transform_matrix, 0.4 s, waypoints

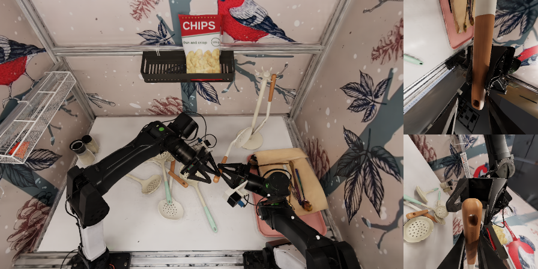R 243 -118 260, 40 91 12, 22 -22 95, 19. L 208 -89 271, -45 -76 -47, 6 -55 84, 45. Camera -113 -56 874, 64 0 -77, -1 -100 0
right matrix: -0.891 0.215 0.400 0.243 0.355 -0.221 0.908 -0.118 0.284 0.951 0.120 0.260; gripper: 0.019
left matrix: 0.890 0.057 -0.452 0.208 -0.352 -0.545 -0.761 -0.089 -0.290 0.836 -0.465 0.271; gripper: 0.045

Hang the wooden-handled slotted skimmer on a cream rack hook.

right matrix: -0.796 0.347 0.496 0.257 0.400 -0.312 0.861 -0.138 0.454 0.884 0.109 0.296; gripper: 0.000
left matrix: 0.912 0.092 -0.399 0.245 -0.267 -0.604 -0.751 -0.044 -0.311 0.792 -0.526 0.276; gripper: 0.046
